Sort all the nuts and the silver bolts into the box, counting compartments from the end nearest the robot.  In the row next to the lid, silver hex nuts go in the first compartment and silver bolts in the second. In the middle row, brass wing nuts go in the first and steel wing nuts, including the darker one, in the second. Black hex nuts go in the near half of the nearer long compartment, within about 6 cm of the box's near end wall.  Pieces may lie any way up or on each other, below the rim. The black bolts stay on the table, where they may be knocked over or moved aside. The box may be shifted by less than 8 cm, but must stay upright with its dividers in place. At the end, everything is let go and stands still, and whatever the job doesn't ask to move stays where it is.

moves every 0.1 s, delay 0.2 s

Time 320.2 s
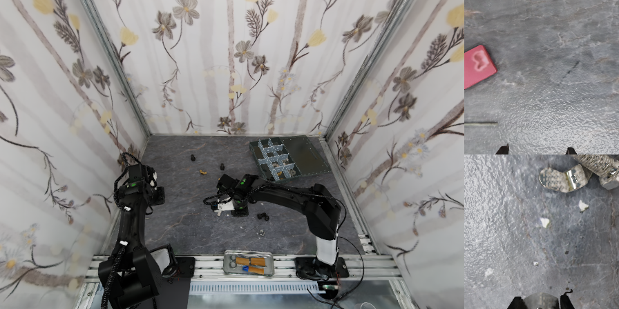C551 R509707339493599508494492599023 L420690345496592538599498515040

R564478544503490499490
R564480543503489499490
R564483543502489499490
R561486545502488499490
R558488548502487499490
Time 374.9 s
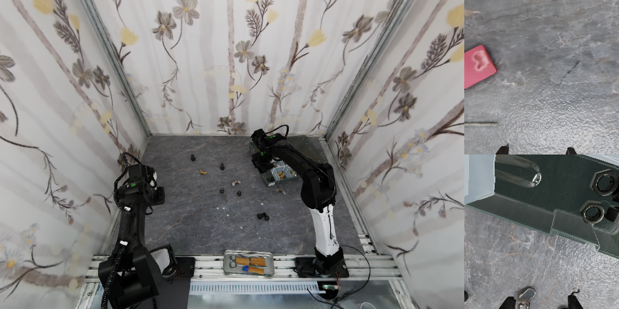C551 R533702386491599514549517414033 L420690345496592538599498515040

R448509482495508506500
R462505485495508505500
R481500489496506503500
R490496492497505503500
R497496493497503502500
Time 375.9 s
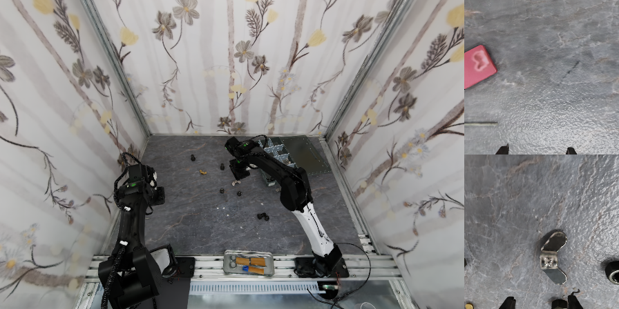C551 R508708382486598511540516410033 L420690345496592538599498515040

R500496497
R500496499
R501496499
R501496500
R500496500
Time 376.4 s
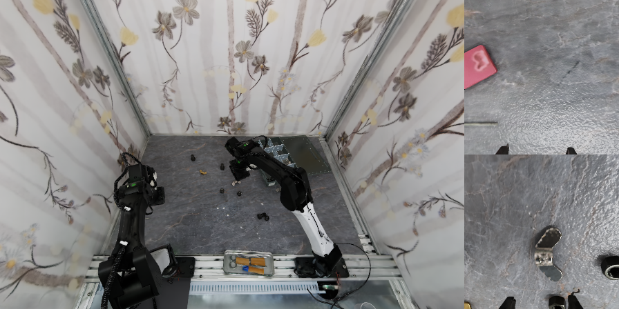C551 R507709381486599509539514409033 L420690345496592538599498515040

R500496500
R500496500
R500496500
R500495501
R499495501
R499496501
R499498501
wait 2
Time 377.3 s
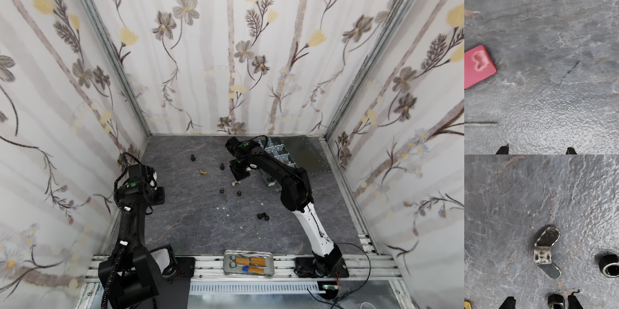C551 R508708380485598509539514409033 L420690345496592538599498515040

R498512501500496498500
R497524502498493496500
R496534503497492496500
R496545504496493495500
R499551501494495493500
R499549501494497494500
R499536501496498496500
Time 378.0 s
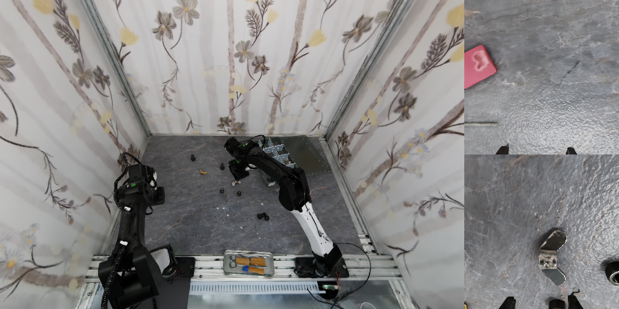C551 R507711381486599508544514411033 L420690345496592538599498515040

R500525499497498497500
R500520500498498498500
R500519500498498498500
R500519500498499498500
R500519500498499498500
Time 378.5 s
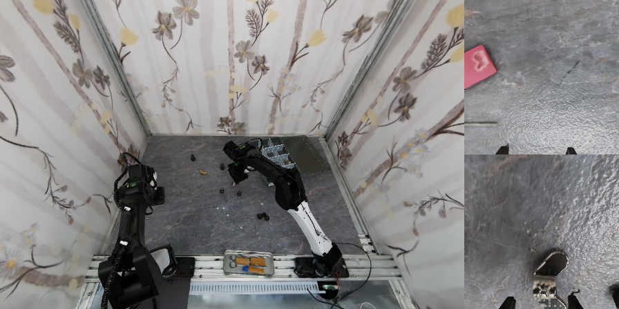C551 R507717382488599506545510411033 L420690345496592538599498515040

R500518500498499498500
R500515499
R500507500
hold
R500498500
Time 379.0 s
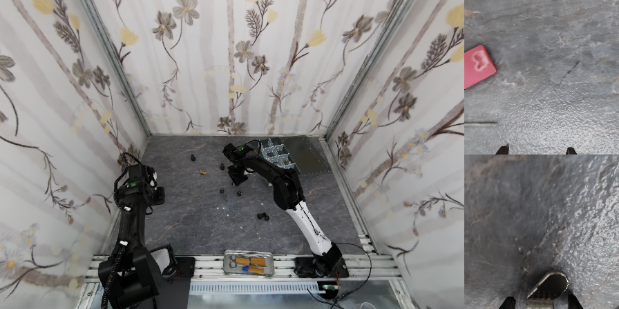C551 R507722381490599503546508411033 L420690345496592538599498515040

hold
hold
hold
hold
hold
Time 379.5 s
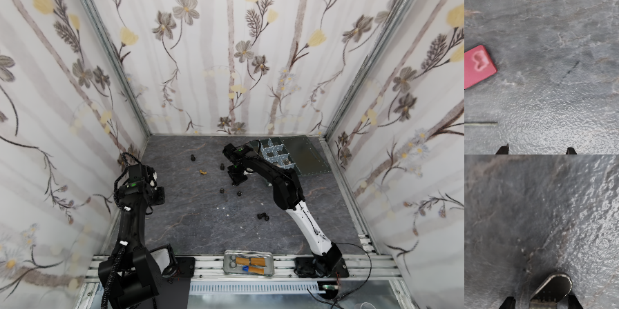C551 R507722382490599504546508412033 L420690345496592538599498515040

hold
R501499499500500499467
R500498499500500500467
R500498500500500500481
R500498500500500500481
R500498500500500500481
R500485500502500501490
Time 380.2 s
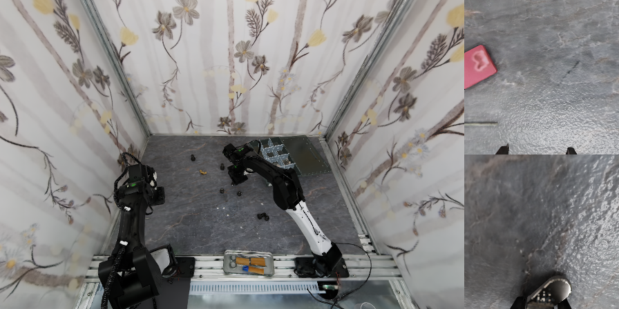C551 R507723382490599504546508412020 L420690345496592538599498515040

R499472500504500503490
R509459504507492503490
R518447509509484503490
R535443520512468501490
R552447528514457497490
R567460531513449492490
R571469531512444489490
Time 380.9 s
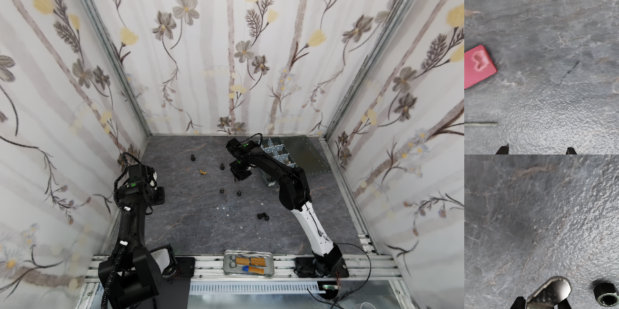C551 R511710383487599508562514423020 L420690345496592538599498515040

R567478529511440488490
R564483526510438487490
R563487526509437487490
R564489527508437487490
R560491527508439487490
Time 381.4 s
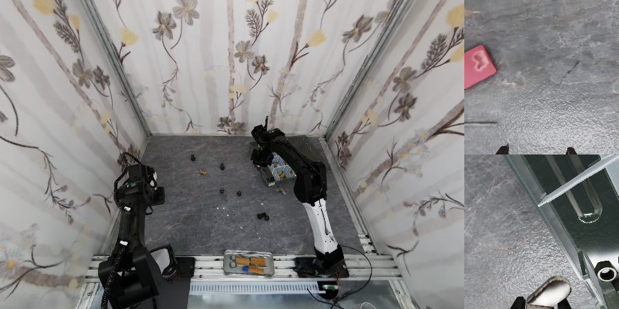C551 R539703395491599511597511477020 L420690345496592538599498515040

R556493528507442488490
R542498522505452490490
R530504517503462492490
R516509509500475495490
R507510505499485497490
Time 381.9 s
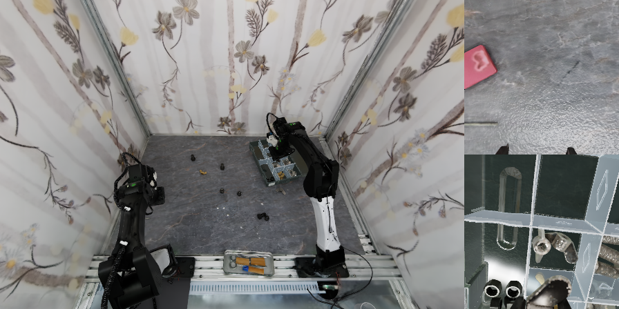C551 R562699404496599515592498540020 L420690345496592538599498515040

R502508504499492499490
R501505504500496499490
R501505504
R501506504
R501505504
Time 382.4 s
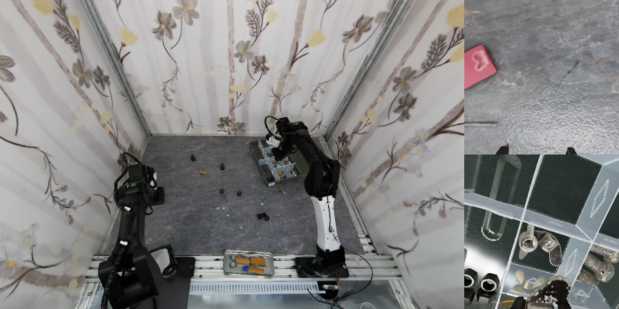C551 R565700405497599513583495555020 L420690345496592538599498515040

R500504503
R500501502
hold
hold
hold
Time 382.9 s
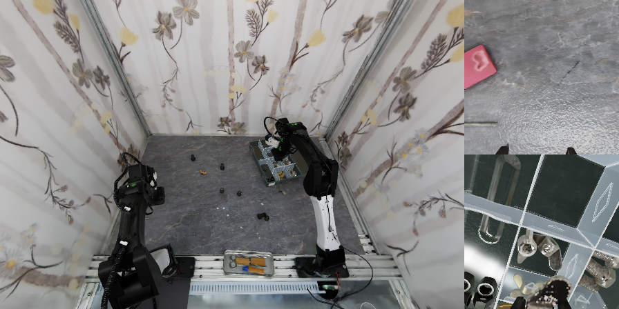C551 R565702406497599513583495556020 L420690345496592538599498515040

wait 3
R501509501499500500490
R501518501497500500490
R501527501495500499490
R501535499492500499490
R501533499493500499490
R501526499494500499490
R501512499497500500490
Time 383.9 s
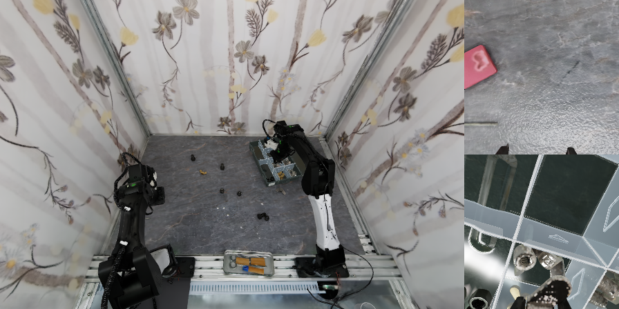C551 R565709406498600509583497556020 L420690345496592538599498515040

R501505499
R501502498499500500514
R501501498499500500508
R501502497498500500506
R501502497
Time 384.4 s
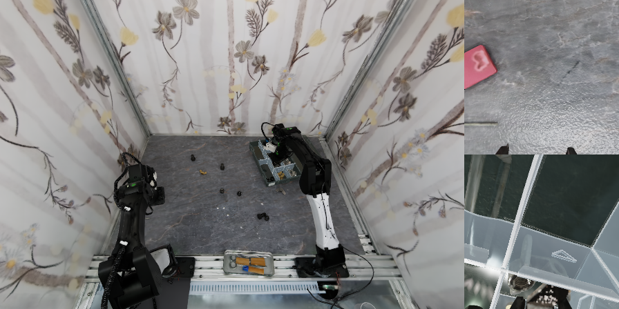C551 R565714407499600507583498556025 L420690345496592538599498515040

R501501497
R501502496
R501503497
R500503497
R500503498
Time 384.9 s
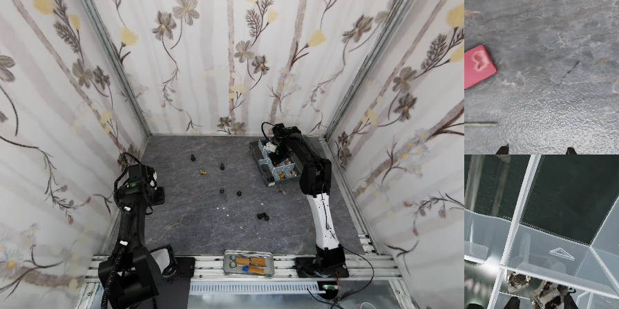C551 R565713407499600506583497556028 L420690345496592538599498515040

R499502498
R499501499
hold
hold
hold
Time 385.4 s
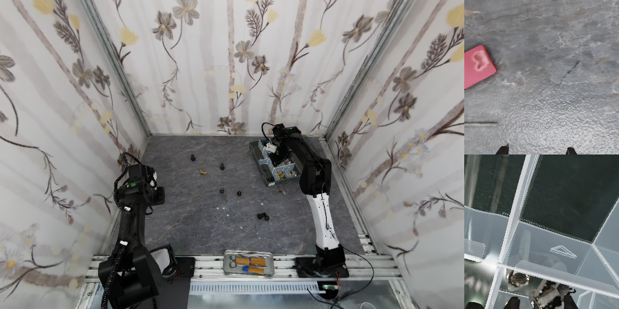C551 R565714406499600505583498556028 L420690345496592538599498515040

hold
hold
hold
R500487500503500501500
R500473500505500501500
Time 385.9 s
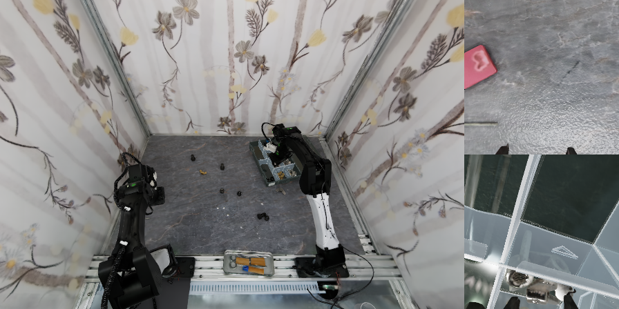C551 R565714406498600505583498556028 L420690345496592538599498515040

R498458498509501502507
R496441498512503503507
R482441487513510502505
R467450479512518502500
R450470463509527502500
R436483457510533502500
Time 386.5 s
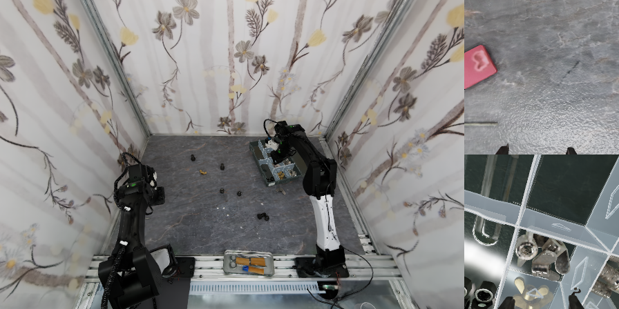C551 R564705403498600509585497552035 L420690345496592538599498515040

R433491455512538503500
R435490459515541505500
R439490464519543508500
R440491466520544511500
R444493469520543513500
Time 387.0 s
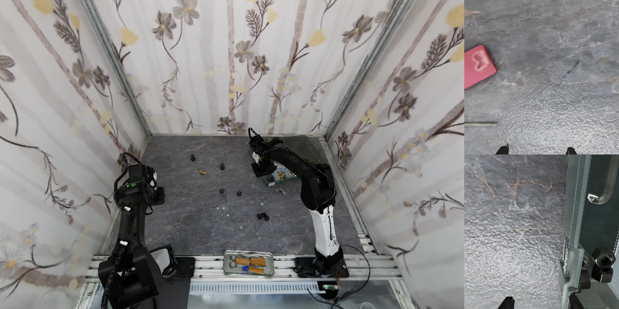C551 R535706378503599512598494519035 L420690345496592538599498515040

R446494473520540515500
R458492483518534514500
R470488492516528513500
R483482504514520510500
R493480510512514508500
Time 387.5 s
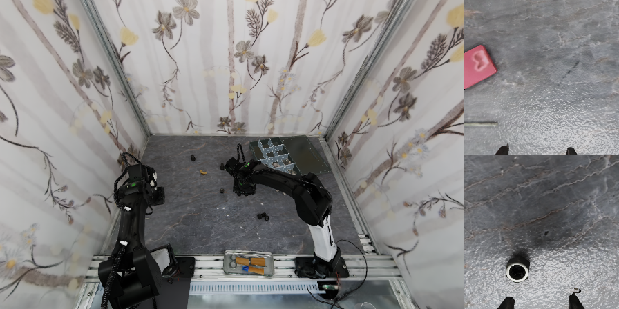C551 R516712363503597523599501484035 L420690345496592538599498515040

R498480511510509505500
R499480509509506504500
R500480508508504503500
R500480508508504503500
R500482507507503503500
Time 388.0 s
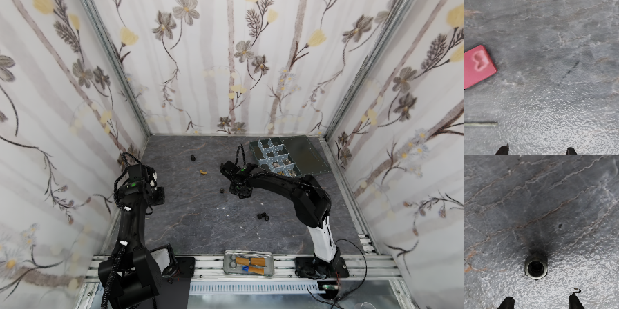C551 R513712363502596527596506473035 L420690345496592538599498515040

R500488505505502502500
R500496502
R500502500
R500504499
R500503499
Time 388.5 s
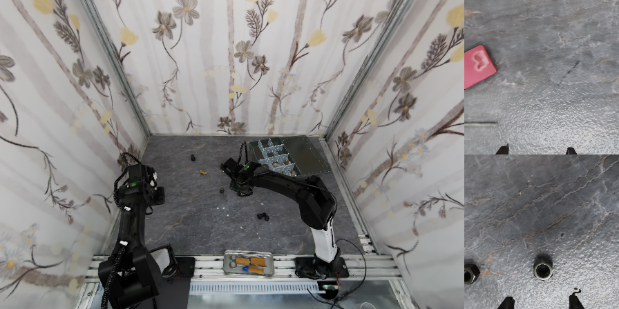C551 R513707365500594534595511470035 L420690345496592538599498515040

R500503499
R500503499
R500503499
R500502500
R499502500
R500502500
hold
R498515501498502498500
R496527502496505497500
R495537503495506496500
R495540503494505495500
R496531503496504496500
R495522503497502498500
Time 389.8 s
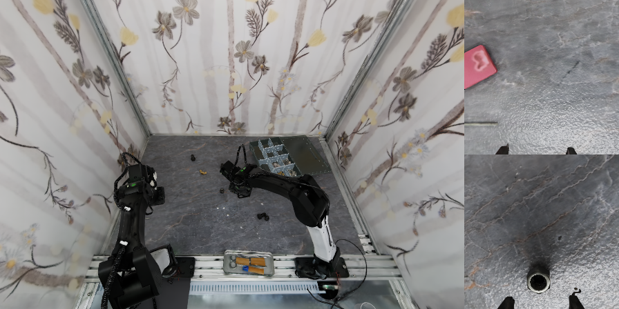C551 R513715365505595530594506466035 L420690345496592538599498515040

R496512503
R496506502
R496503502
R496502502
R497503502
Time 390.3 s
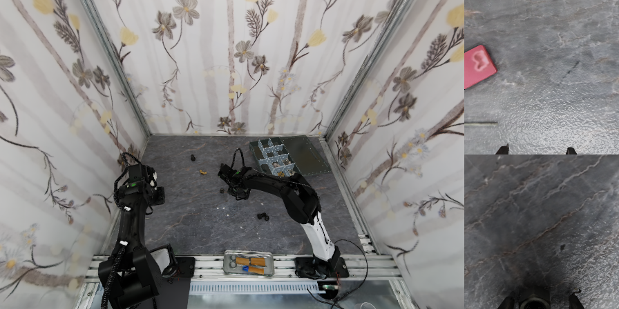C551 R513722365508596527594502465035 L420690345496592538599498515040

R497503501
R499504500
R500503499
R500502498
hold
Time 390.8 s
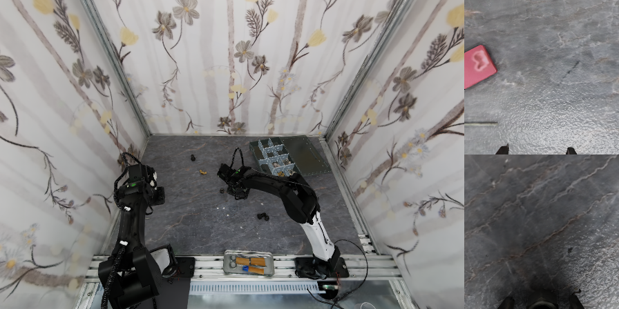C551 R512722366508596527593502464035 L420690345496592538599498515040

hold
R501500499499500500465
R501500499499500499465
R501500499500500499481
R501501499500500499481
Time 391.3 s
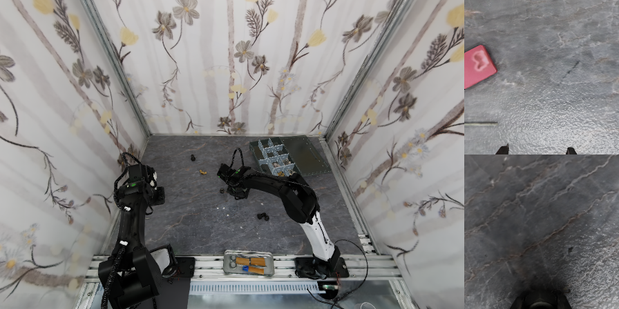C551 R512722366508596527593502464020 L420690345496592538599498515040

R501500500500500500481
R501487500502500502490
R501473500504500504490
R512460505505507506490
R524447511507514508490
R544440522507526510490
R564441533506536510490
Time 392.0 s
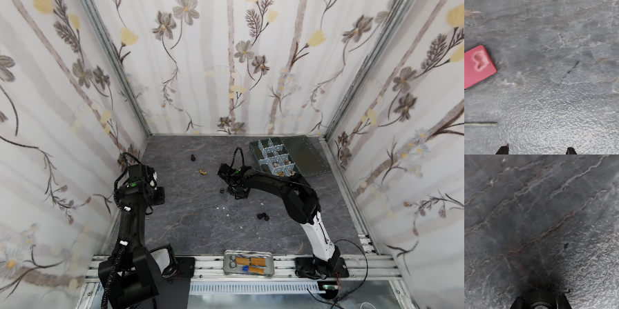C551 R513719366507596527592504462020 L420690345496592538599498515040

R578455538503544507490
R582467537501548505490
R575479534500547504490
R570488531499545502490
R554498522498536500490
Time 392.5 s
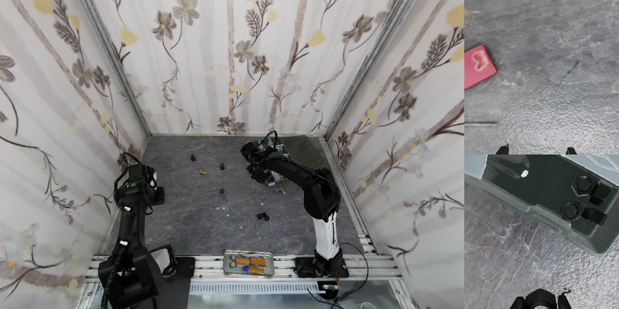C551 R539703380512596527562514423020 L420690345496592538599498515040

R541507513496527499490
R523507502497515498490
R510501499499508498490
R504496499501503499490
R503496500
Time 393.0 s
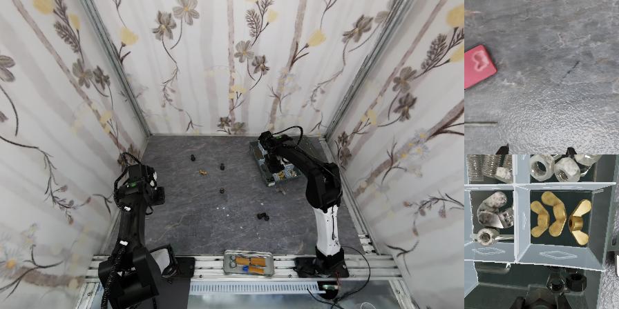C551 R557703388520596518526513404020 L420690345496592538599498515040

R503496500
R503496500
R503497500
R503497500
R502497500
R502497500
R501497500
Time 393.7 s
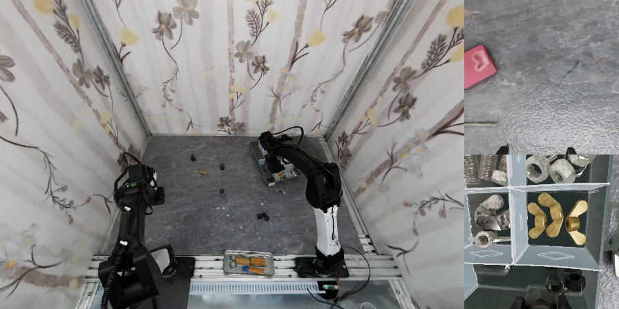C551 R557702388520596518524513404020 L420690345496592538599498515040

R501497500
R500498500
R500498499
R500498499
R500498500
R500497500
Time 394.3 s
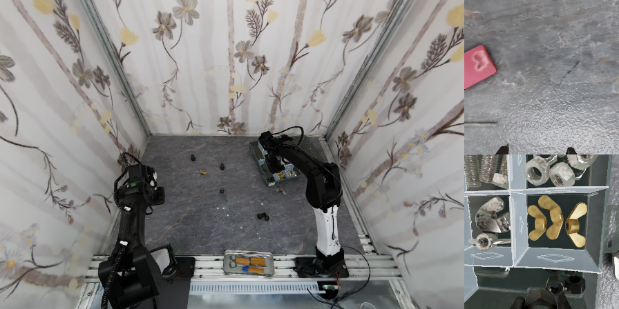C551 R558703388521596518524512404020 L420690345496592538599498515040

R500496501
R500497500
R500498500
hold
hold
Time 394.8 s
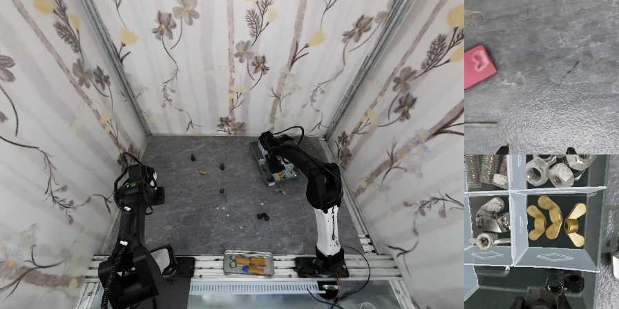C551 R558702388521596519524513404020 L420690345496592538599498515040

hold
R499512499497500498490
R499523497494500497490
R500534498492500496490
R500544498489500495490
R500547498489500495490
R499541499490500496490
R499526500494500497490
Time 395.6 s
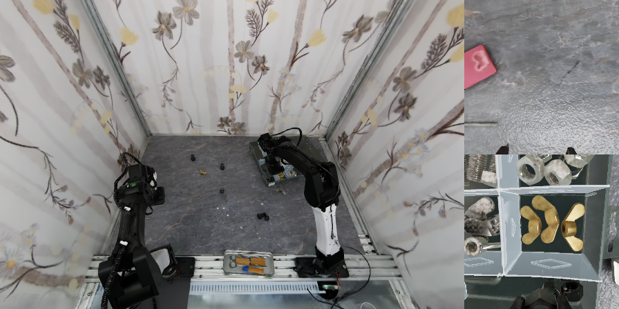C551 R558710387524596512525506403020 L420690345496592538599498515040

R498516502497500499490
R498511501497500499514
R498511501497500499508
R498511501497500499506
R499513499497500499500
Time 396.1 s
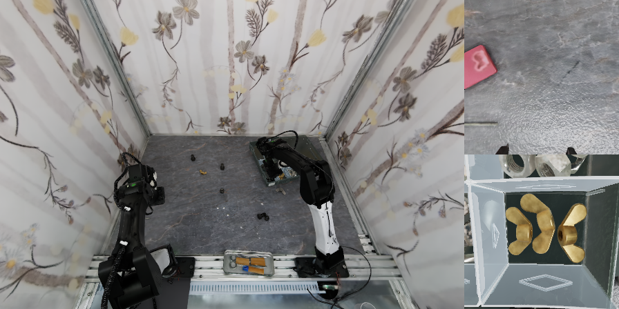C551 R558713387525596510525503403026 L420690345496592538599498515040

R500513497496500498500
R500510497497500499500
R500505498
hold
R499498500
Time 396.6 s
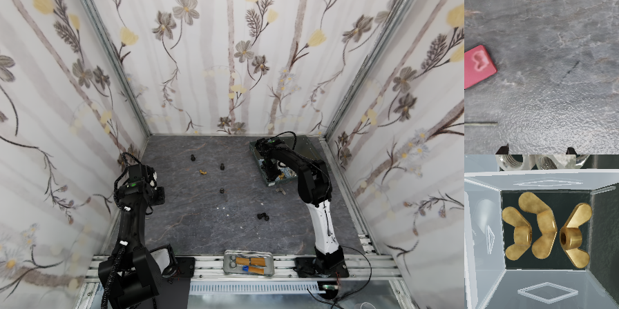C551 R558716387526596507525500403028 L420690345496592538599498515040

R499498500
R499498500
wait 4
R499485500504500502500
R499471500507500503500
R498455500510498505508
R496441499513497506508
R487449496509486505500
R478465492503475503500
